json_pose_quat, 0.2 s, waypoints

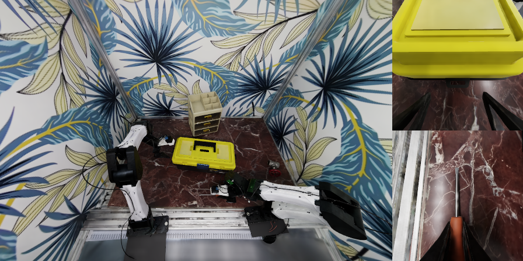R 108 -79 15, 4 55 -84, 100 -8 0, 21. L 360 197 121, -14 -69 -71, -98 21 0, 90. Camera -28 79 797, 62 -7 -78, -9 -100 2
{"right": {"position": [0.108, -0.079, 0.015], "rotation": [0.195, -0.704, -0.649, -0.211], "gripper": 0.021}, "left": {"position": [0.360, 0.197, 0.121], "rotation": [0.295, 0.582, -0.719, 0.241], "gripper": 0.090}}

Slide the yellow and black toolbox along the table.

{"right": {"position": [0.108, -0.082, 0.035], "rotation": [0.192, -0.707, -0.648, -0.208], "gripper": 0.000}, "left": {"position": [0.360, 0.197, 0.120], "rotation": [0.295, 0.584, -0.717, 0.241], "gripper": 0.089}}
